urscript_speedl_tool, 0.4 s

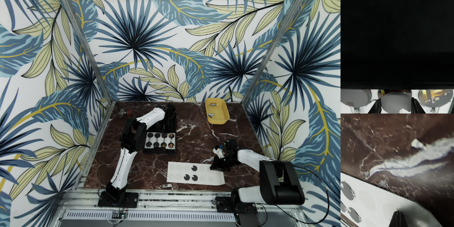R 256 856 320, -50 86 4, 86 50 -5, 0. L -34 833 554, 1 100 4, 100 -1 -4, 32. Camera 870, 0 75 66, 100 -1 0

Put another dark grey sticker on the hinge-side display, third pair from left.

speedl(in_tool([0.000, 0.000, 0.000, 0.00, 0.00, 0.00]), a=5) # right
rq_move(255) # right
speedl(in_tool([-0.002, -0.002, 0.003, 0.00, -0.01, 0.00]), a=5) # left
rq_move(180) # left
